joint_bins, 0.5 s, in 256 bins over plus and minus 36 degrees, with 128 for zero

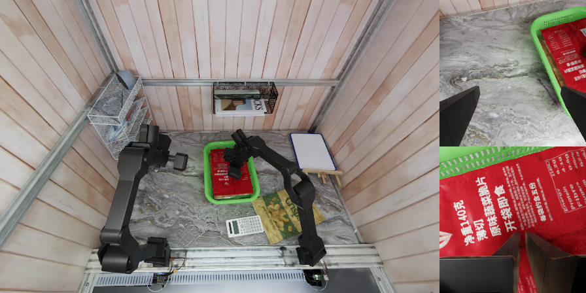R joints 32 125 110 -57 -19 -42, 387 4 108, 7 43 -90, 98 -22 -2, 4. L joints -5 75 91 -70 6 7, 306 260 306, 57 -15 -80, -24 -97 1, 85. Camera -119 68 896, 64 -1 -77, -1 -100 0

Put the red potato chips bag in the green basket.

128 127 118 137 128 127 0 128 128 128 128 128 128 255
